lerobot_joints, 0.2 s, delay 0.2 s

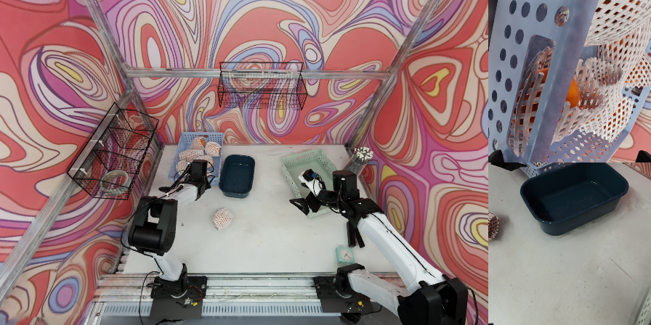R joints 12 62 48 -27 -32 -24, 286 -149 208, 51 67 -54, 78 -62 -3, 91. L joints -11 100 56 2 -18 -114, 459 278 95, 75 19 -63, 57 29 76, 81. Camera -116 64 882, 64 0 -77, 0 -100 0
{"right_j1.pos": 12.1, "right_j2.pos": 62.4, "right_j3.pos": 48.5, "right_j4.pos": -27.2, "right_j5.pos": -32.4, "right_j6.pos": -23.5, "right_grip.pos": 100, "left_j1.pos": -10.6, "left_j2.pos": 99.6, "left_j3.pos": 55.9, "left_j4.pos": 1.9, "left_j5.pos": -18.4, "left_j6.pos": -113.6, "left_grip.pos": 89}

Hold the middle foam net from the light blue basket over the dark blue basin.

{"right_j1.pos": 12.4, "right_j2.pos": 62.4, "right_j3.pos": 49.9, "right_j4.pos": -27.8, "right_j5.pos": -33.8, "right_j6.pos": -24.1, "right_grip.pos": 100, "left_j1.pos": -10.9, "left_j2.pos": 100.2, "left_j3.pos": 57.5, "left_j4.pos": 2.4, "left_j5.pos": -18.6, "left_j6.pos": -114.5, "left_grip.pos": 89}
